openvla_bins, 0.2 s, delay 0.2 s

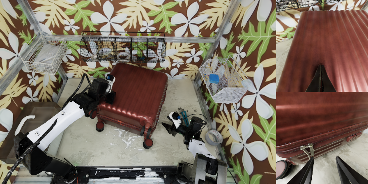R 174 180 861, -70 -32 63, 68 -58 45, 51. L -148 8 807, 27 -15 95, 93 30 -22, 0. Camera 899, 1 -62 -79

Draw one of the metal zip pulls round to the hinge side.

123 128 129 127 125 126 141 128 128 128 128 128 128 2
